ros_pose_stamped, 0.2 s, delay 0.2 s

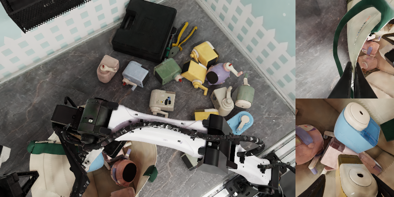R 336 38 116, 6 8 -100, 91 41 8, 74. L 333 230 194, 19 -60 -77, -31 -78 54, 3. Camera 160 1 820, 29 -18 -94, -53 -85 0
right_pose: {position: {x: 0.3362, y: 0.0384, z: 0.1165}, orientation: {x: 0.542, y: 0.839, z: 0.048, w: 0.004}}
right_gripper: {position: 0.0736}
left_pose: {position: {x: 0.3329, y: 0.2299, z: 0.1937}, orientation: {x: 0.934, y: -0.119, z: 0.141, w: 0.306}}
left_gripper: {position: 0.0033}

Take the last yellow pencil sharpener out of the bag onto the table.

right_pose: {position: {x: 0.3443, y: 0.0325, z: 0.1094}, orientation: {x: 0.557, y: 0.829, z: 0.040, w: 0.013}}
right_gripper: {position: 0.0540}
left_pose: {position: {x: 0.3327, y: 0.2298, z: 0.1937}, orientation: {x: 0.934, y: -0.119, z: 0.140, w: 0.306}}
left_gripper: {position: 0.0000}
